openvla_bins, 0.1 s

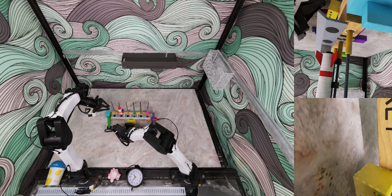R -130 216 978, 1 -18 98, 18 -97 -18, 0. L -262 63 848, 74 31 60, -26 -69 67, 24. Camera 896, 1 -65 -76

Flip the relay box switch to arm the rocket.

128 128 128 128 128 128 0 128 128 128 128 128 128 66
